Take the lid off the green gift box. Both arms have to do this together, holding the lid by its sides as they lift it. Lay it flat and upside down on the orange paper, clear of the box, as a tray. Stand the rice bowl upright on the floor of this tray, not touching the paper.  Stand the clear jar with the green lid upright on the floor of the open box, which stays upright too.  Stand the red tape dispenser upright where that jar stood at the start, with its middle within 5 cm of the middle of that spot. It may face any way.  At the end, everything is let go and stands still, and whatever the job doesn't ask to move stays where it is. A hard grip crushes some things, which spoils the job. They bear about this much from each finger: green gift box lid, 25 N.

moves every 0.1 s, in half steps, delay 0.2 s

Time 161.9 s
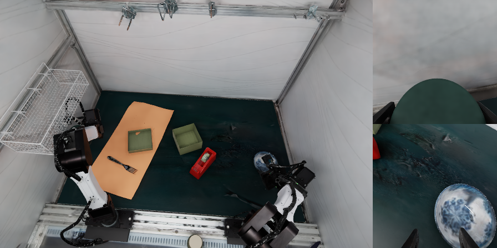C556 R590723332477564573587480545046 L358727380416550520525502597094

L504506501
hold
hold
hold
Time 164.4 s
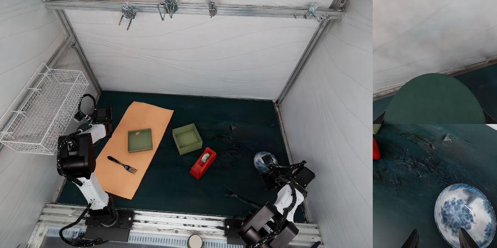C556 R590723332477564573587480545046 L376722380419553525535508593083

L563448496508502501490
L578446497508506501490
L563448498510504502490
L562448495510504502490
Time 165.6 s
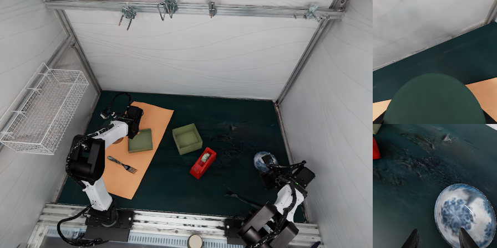C556 R590723332477564573587480545046 L412714383426552542552506585083

L559460490503508503490
L572458491503510503490
L560466493501508503490
L559470492500508504490
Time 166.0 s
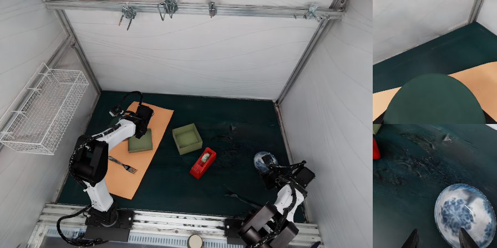C556 R590723332477564573587480545046 L424710383430552549558503581083

L560474493499510504490
L571472493498512506490
L560474493500510504490
L559474492500510504490
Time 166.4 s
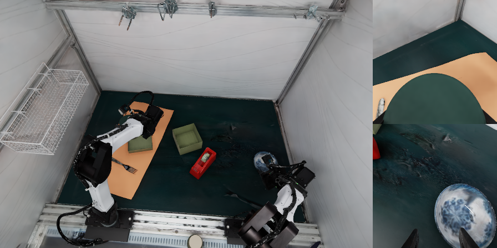C556 R590723332477564573587480545046 L435707384434552554564502577083

L559474490500512506490
L573470493500514504490
L560472493500512504490
L561474491500512504490
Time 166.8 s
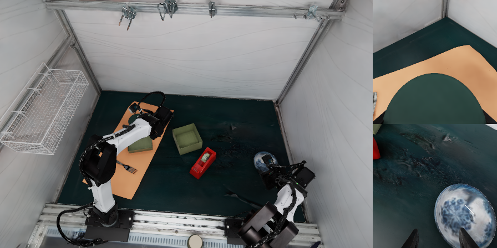C556 R590723332477564573587480545046 L445705384438552559570501572083

L561476491500512506490
L573474493500514506490
L559476492500512504490
L559478490500512504490
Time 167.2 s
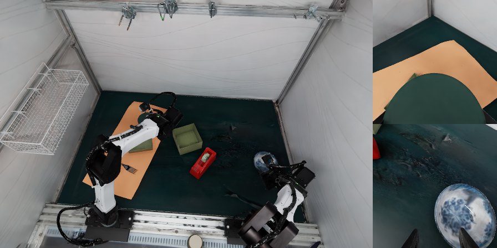C556 R590723332477564573587480545046 L459703384445552566577500564083

L561478491500514506490
L577478493500518504490
L561482491500514506490
L562484489497516507490
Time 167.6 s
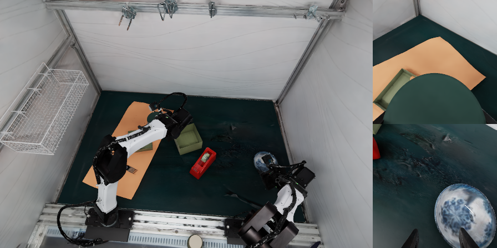C556 R590723332477564573587480545046 L468702384450552570581499559083

L565486492497516507490
L578486491497520507490
L562488489497516507490
L564494488497516507490
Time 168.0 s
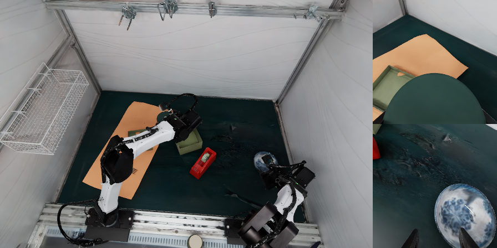C556 R590723332477564573587480545046 L482701384458551575587498550083

L561496491498516506490
L565496492498516506490
L562498489498516506490
L543492493499510502490
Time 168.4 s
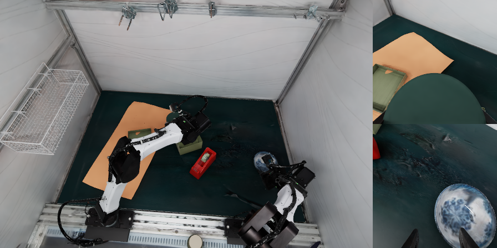C556 R590723332477564573587480545046 L492702383463551578590500543083

L534496494499508502490
L529496496499508502490
L530500494499508502490
L531500492499508502490
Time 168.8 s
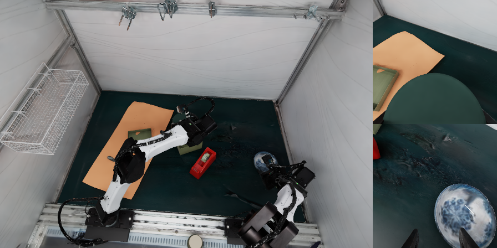C556 R590723332477564573587480545046 L496703383465550579592500540083

L530498494499508502490
L527496495500508500490
L526496495500506500490
L526496495498506499490
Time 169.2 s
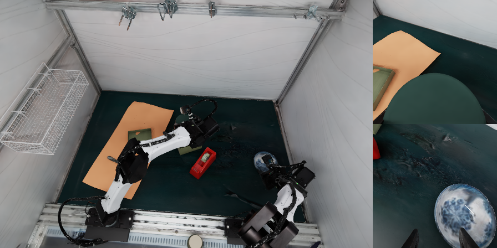C556 R590723332477564573587480545046 L500705383468550580593502537083

L522498493
L517496494
L512492492
L509490493
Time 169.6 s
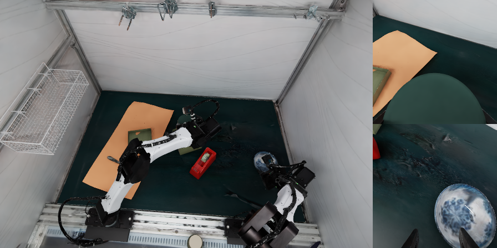C556 R590723332477564573587480545046 L502706383468550581593502536083

L509492493
L509492493
L507494492
L503500493
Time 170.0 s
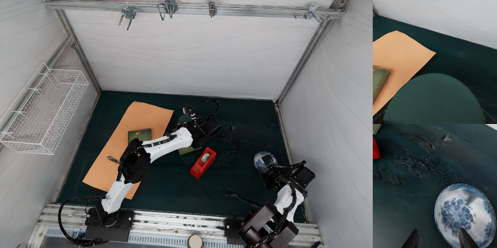C556 R590723332477564573587480545046 L503704383470550581594500535083

L498506495
L499504497
L498504499
hold
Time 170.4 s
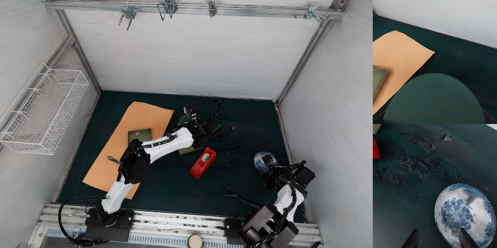C556 R590723332477564573587480545046 L503704382470551581594502534083

hold
hold
L502524505503500497490
L505548508505500493490
L504574506504500495490
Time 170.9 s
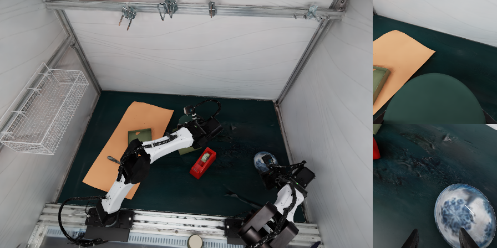C556 R590723332477564573587480545046 L503705382470551581594502534083

L502578505
L503556508504500495490
L503550508
L502542505
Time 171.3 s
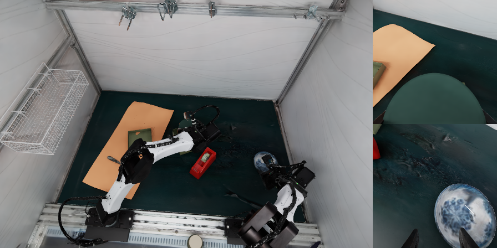C556 R590723332477564573587480545046 L503716382470551581594502534083

L500542504503500499490
L499536504
L497534503
L495530502
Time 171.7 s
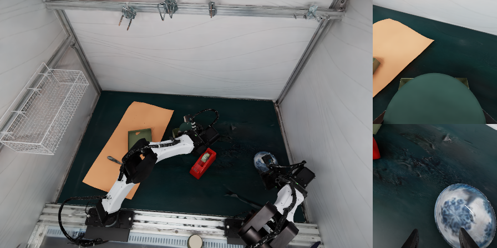C556 R590723332477564573587480545046 L504721382471551581594501534083

L495528502
L495526502
L494526500
L492528499499498502490
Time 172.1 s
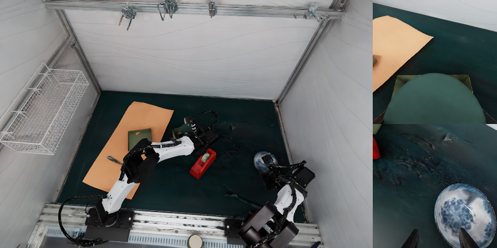C556 R590723332477564573587480545046 L504724382471551581594500533083

L494526500
L493520502
L493514502
L495508502
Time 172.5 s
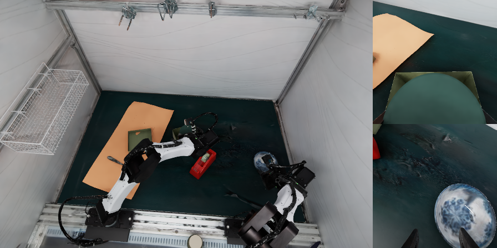C556 R590723332477564573587480545046 L503727382470551581594502533083

L496508500
L496508500
L495508502
L495508502
L496508500
L496506499
